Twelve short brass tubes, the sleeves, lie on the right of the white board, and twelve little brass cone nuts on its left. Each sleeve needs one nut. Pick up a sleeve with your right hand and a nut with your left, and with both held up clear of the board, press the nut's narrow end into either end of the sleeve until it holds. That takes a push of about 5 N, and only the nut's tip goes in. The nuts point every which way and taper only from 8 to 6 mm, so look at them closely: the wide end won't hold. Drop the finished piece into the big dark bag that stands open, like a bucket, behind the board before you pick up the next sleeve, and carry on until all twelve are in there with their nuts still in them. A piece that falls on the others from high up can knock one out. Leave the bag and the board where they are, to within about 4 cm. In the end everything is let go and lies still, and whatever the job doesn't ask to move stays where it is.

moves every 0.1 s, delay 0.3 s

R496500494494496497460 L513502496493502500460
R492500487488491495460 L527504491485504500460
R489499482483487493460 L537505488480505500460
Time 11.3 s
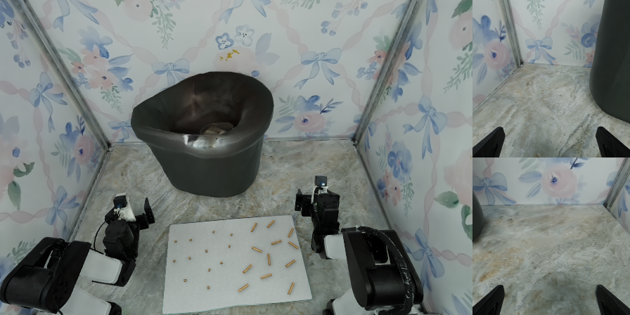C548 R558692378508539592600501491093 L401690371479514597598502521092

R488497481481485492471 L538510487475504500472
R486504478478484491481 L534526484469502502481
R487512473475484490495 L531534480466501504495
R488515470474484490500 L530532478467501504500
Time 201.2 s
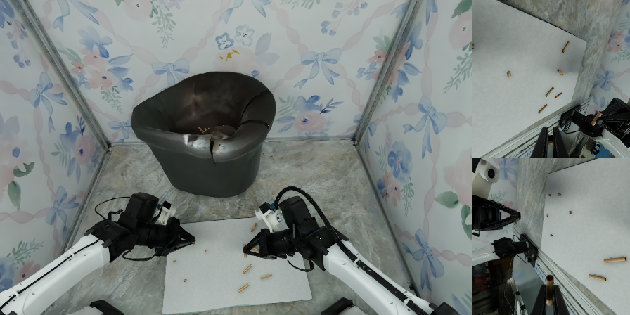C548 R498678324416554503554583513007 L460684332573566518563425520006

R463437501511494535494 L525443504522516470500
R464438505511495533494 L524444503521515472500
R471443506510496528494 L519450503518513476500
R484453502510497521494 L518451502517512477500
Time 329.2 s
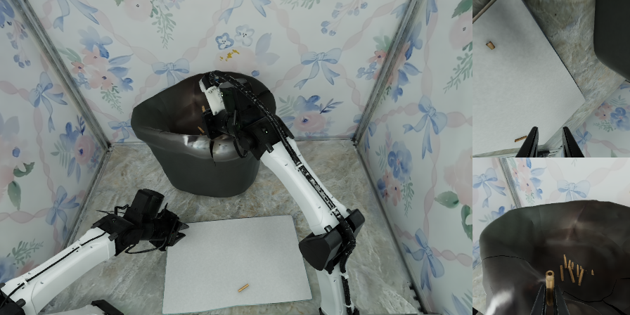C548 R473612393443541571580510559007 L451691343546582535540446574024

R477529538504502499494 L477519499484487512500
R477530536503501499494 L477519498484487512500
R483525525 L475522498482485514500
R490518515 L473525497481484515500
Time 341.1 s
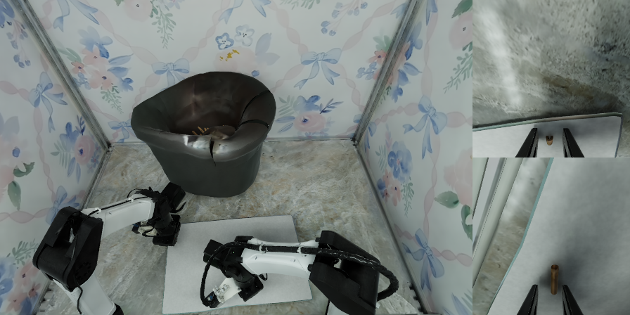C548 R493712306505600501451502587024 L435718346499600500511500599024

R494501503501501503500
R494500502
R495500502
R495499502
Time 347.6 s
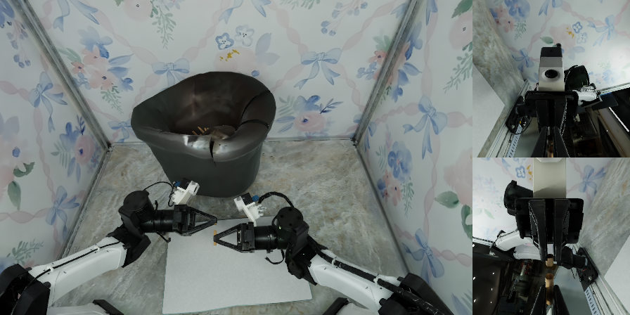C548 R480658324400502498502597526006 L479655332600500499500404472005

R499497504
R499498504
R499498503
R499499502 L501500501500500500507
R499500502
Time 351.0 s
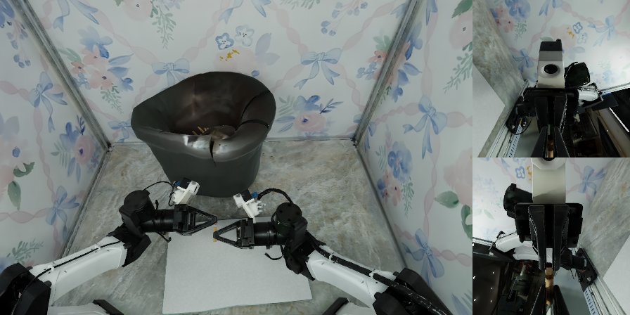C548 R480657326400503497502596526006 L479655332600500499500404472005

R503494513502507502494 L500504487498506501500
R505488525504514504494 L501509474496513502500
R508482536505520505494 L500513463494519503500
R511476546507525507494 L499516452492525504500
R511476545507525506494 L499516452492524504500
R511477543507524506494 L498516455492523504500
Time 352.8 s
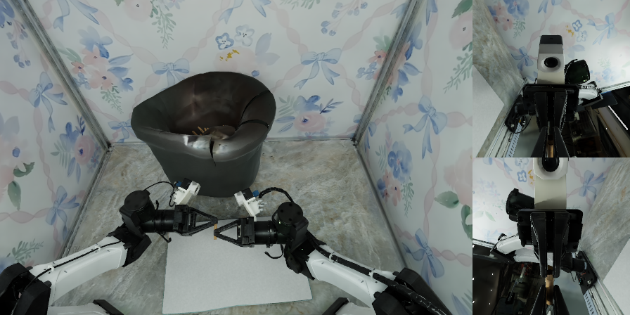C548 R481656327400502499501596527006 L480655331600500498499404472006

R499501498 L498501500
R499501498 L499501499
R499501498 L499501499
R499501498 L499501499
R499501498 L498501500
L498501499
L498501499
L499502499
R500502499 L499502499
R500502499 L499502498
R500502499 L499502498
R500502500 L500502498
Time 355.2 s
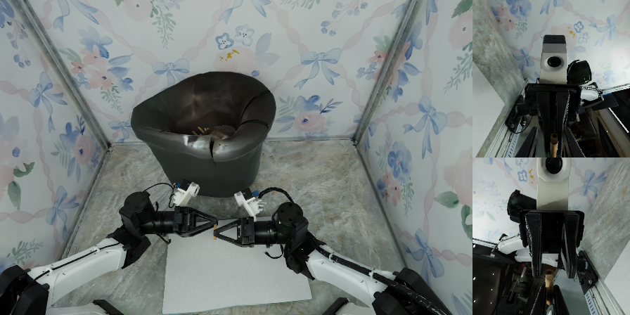C548 R481657327400502499502596526006 L479656331600502499501404473025

R509481512512502483494 L476514499499495520500
R507478520513504480494 L470518500499492525500
R507474524515506479494 L468516499501491526500
R505492516509504483494 L477515497500494520500
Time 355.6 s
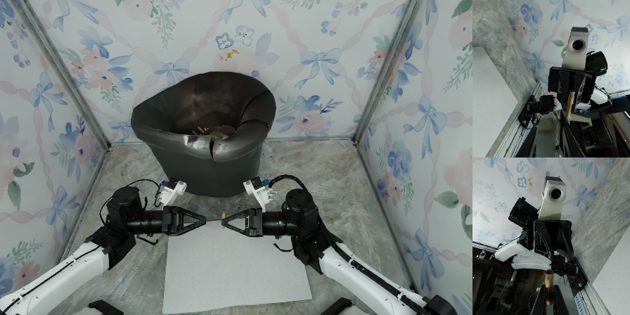C548 R486648331401510506511592538006 L471655332599513507515406469025

R504496517508505482494 L477517497499493521500
R503493520509506481494 L476517498499492522500
R502488518509505485494 L479510500500493518500
R501480520512505486494 L478507500502493519500
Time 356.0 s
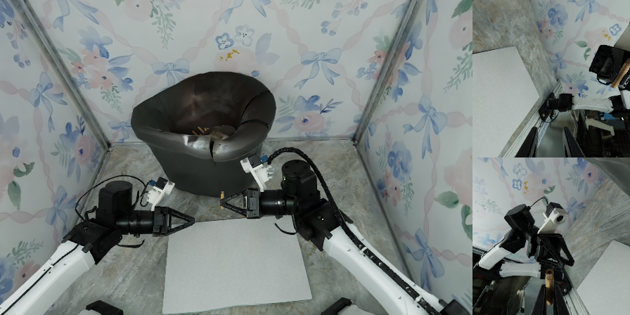C548 R487636337403522513526582551006 L463658332593533515536412469025

R500481520512505484494 L476509500502492520500
R498483518510504486494 L479507501502493518500
R497481519511504485494 L478506501502492519500
R498482520512506484494 L477506501502491520500
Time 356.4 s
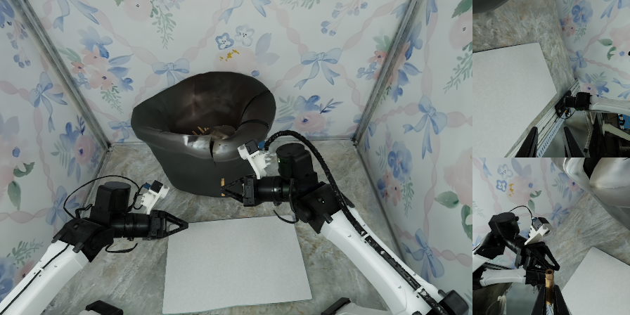C548 R487629344408534522540572557006 L457661331584550521554421472025

R497484519510505486494 L480505501502492517500
R497483522512505486494 L479505501503492518500
R497484525512506485494 L477505501503492520500
R496485523511505487494 L480503502503493518500
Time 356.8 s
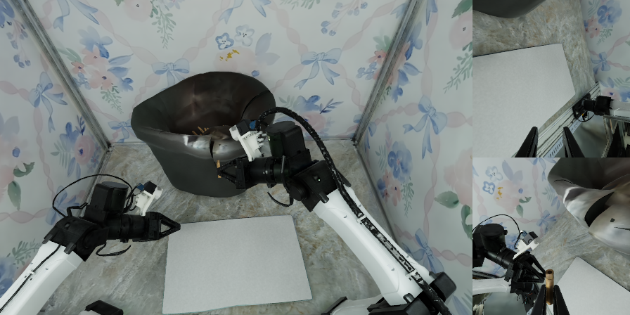C548 R484620351414541532551559563006 L451664332572563528569432476025

R495487526512506487494 L479502502503492518500
R496488529512507486494 L477504502503491519500
R495488528512507488494 L479503502503492517500
R493491532512507489494 L478502503503491518500
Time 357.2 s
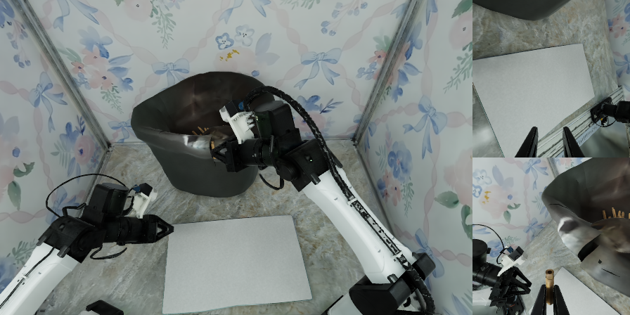C548 R482613359421545541560545566006 L445666331558574534581446479025

R493496534512508489494 L477502503503490518500
R491494536513507491494 L478501503503490517500
R489499539513507493494 L476502503502489518500
R488502540513507494494 L475503504502488518500
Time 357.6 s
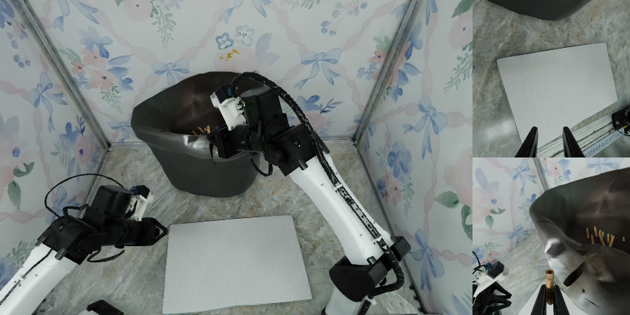C548 R479608368429547553569530566006 L440668331543582539590461482025

R486500540514507496494 L476502504502489518500
R482499541514506498494 L475503504503488518500
R481499541514506500494 L474502503503488519500
R481498540514505501494 L475502503503488518500
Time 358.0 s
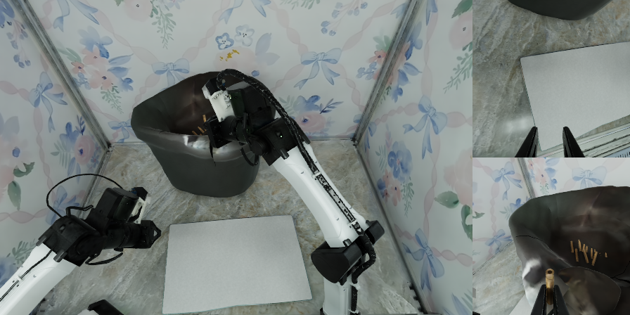C548 R476610380437546562575518563006 L434670331526587543597477487025

R479501539512504501494 L480500503502490513500
R478502537512503501494 L486498504502492508500
R479503534511503502494 L491496503502494505500
R485501523508502501494 L495496503501496503500
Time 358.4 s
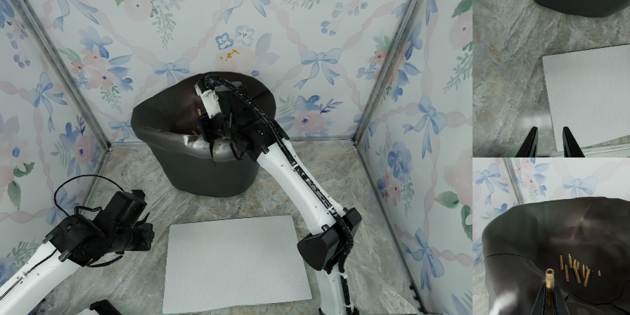C548 R470615392442542570579510560006 L429672331508589546600494493025

R486499518507501502494 L496496502501497502500
R487495515506500502494 L497496502501497502500
R487497513506500502494 L498496502501497501500
R488500513505500502494 L499498501
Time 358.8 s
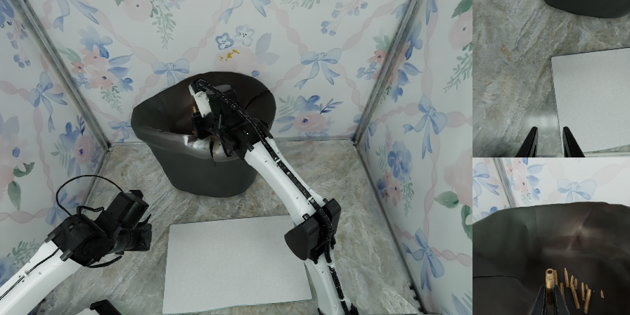C548 R465620402444539573581506559006 L426672331503588547600499496025

R489505510503500501494
R490504509
R490502509503500501494
R491500508503500501494
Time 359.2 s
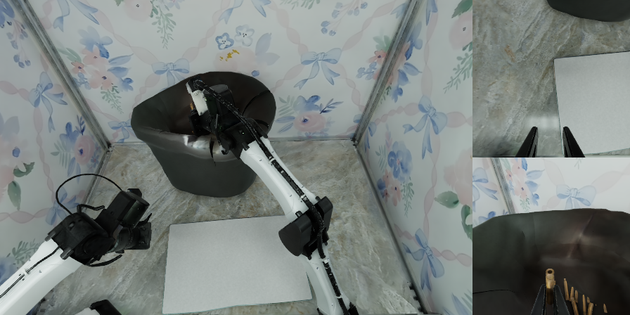C548 R463621405444535575581505558006 L426671332501588547600500499025

R491499508503500501494
R492500506
R494501504
R495503501
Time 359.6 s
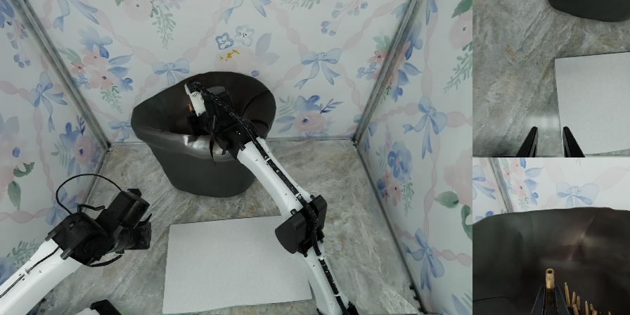C548 R461623408444534575581505558006 L426671332500588547600500500025

R496503500
R496502500
R496502500
R496502500
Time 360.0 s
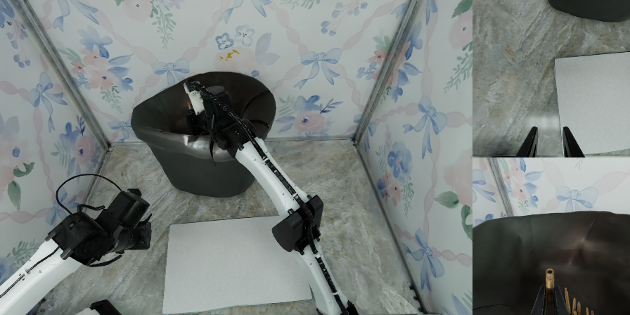C548 R460622409444533576581505558006 L426671332500588547600500500025

R497503500
R499503500
hold
hold
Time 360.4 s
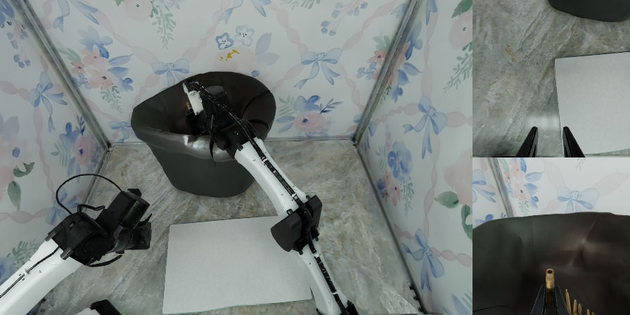C548 R460623409444533576581504558006 L426671332500588547600500500025

hold
R500500500500500500519
R500500500500500500519
R500500500500500500515
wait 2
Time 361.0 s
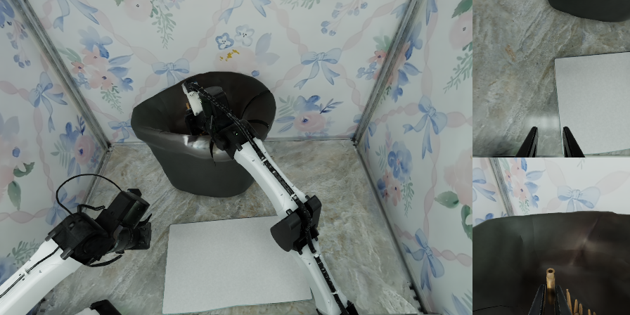C548 R459623409444533576581504559016 L426671332500588547600500500025

hold
R507492491
R514484481
R522474471499500499500
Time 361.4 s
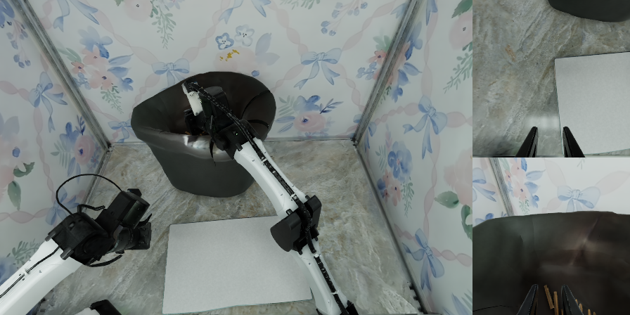C548 R459623409444533576581504559024 L426671332500588547600500500025

R528450463503500502500
R531439459504500503500
R532448457502500502500
R530463458499500499500
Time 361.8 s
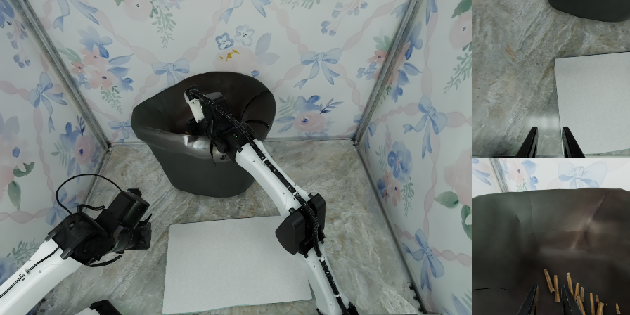C548 R461629406446541573581504558024 L426671332500588547600500500025

R529478460496500497500
R529486460494500496500
R530488458493500495500
R531487456493500495500
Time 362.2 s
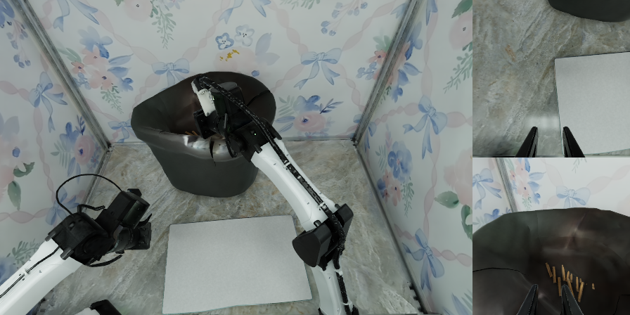C548 R470614395445538574581504558024 L426671332500588547600500500025

R532485455493500496500
R524489466495500497500
R522493468495500497500
R520497471495500496500
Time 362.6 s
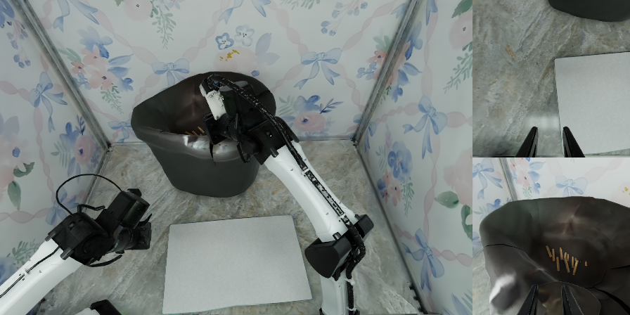C548 R477611385447545572581503558024 L426671332500588547600500499025

R520498470494500496500
R517495475496500498500
R516492477497500499500
R515490479
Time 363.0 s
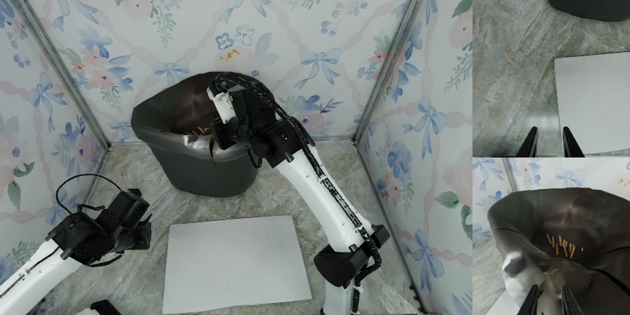C548 R483610378449551569582503558024 L426671332500588547600500499025

R514491479498500499500
R514490480
R513490481
R513488482500500500500
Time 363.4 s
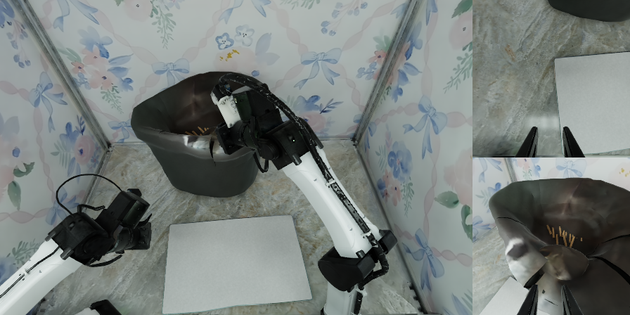C548 R486610373450555567582503558024 L426671332500588547600500499025

R513486481
R512488482499500500500
R510489485
R508489488
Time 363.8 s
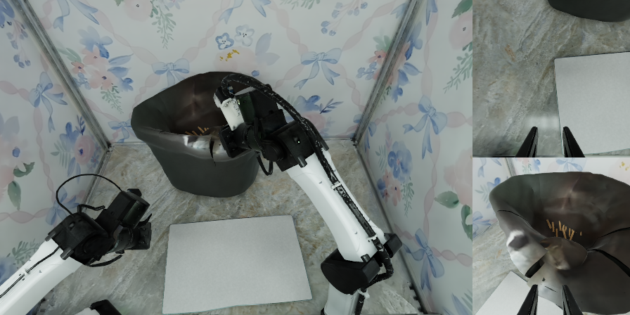C548 R488610371451557566582503558024 L426671332500588547600500499025

R506491491
R505491492
R505490492
R505489492
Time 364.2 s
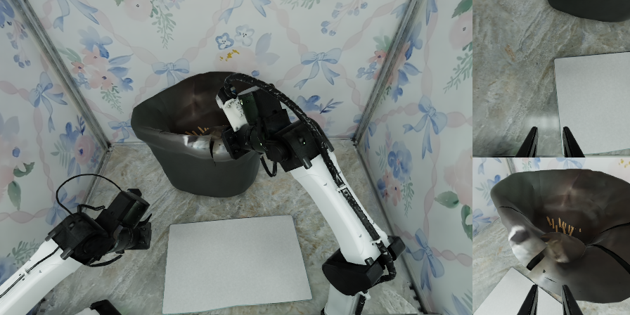C548 R489610369452559565582503558024 L426671332500588547600500499025

R504490493
R504491494
R503492495
R501495497
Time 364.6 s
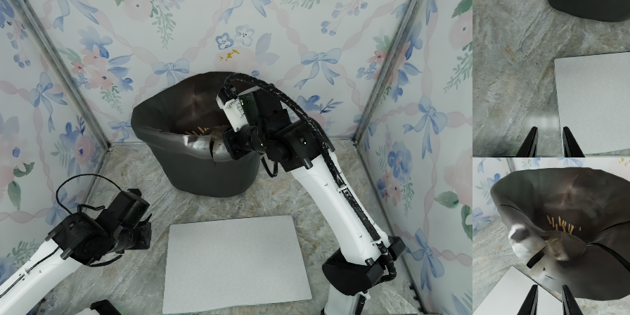C548 R490609368452559565582503558024 L426671332500588547600500499025

hold
R499502501
R499503501
R499503501
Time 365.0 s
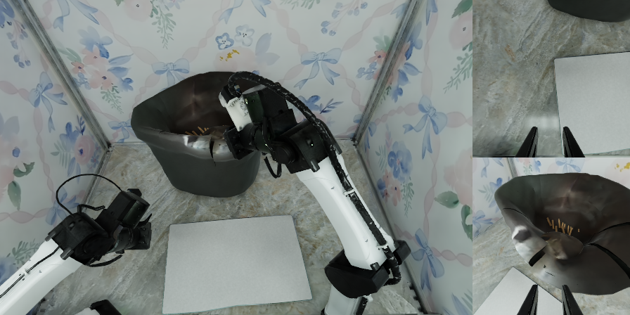C548 R491607366451557566582503558024 L426671332500588547600500499025

R499503501
R499503501
R499503501
R499502501
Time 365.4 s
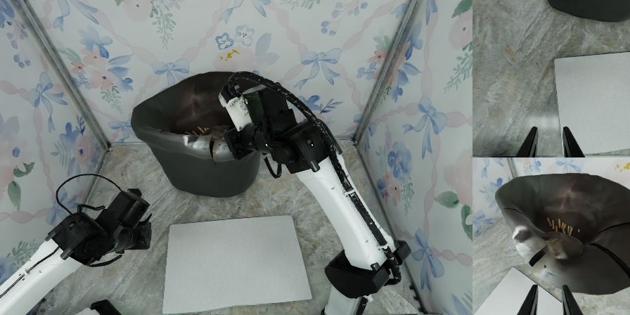C548 R491607366451557566582503558024 L426671332500588547600500499025

R499503501
R499502501
R499502501
R499501501
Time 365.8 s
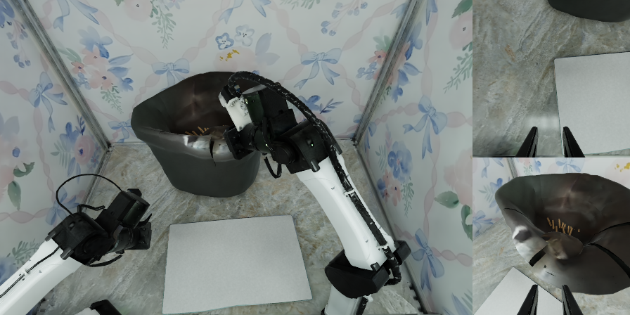C548 R491607366451557566582503558024 L426671332500588547600500499025

R499501501
hold
hold
R499501501
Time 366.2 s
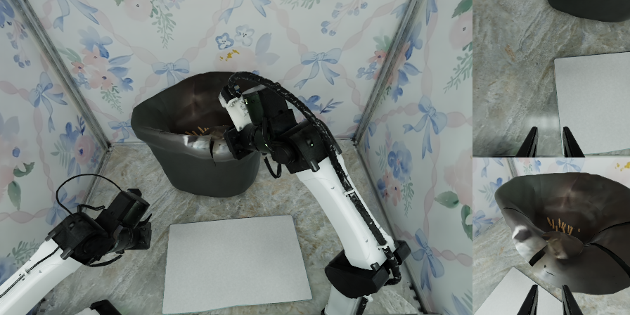C548 R491607366451557566582503558024 L426671332500588547600500499025

R499501501
done
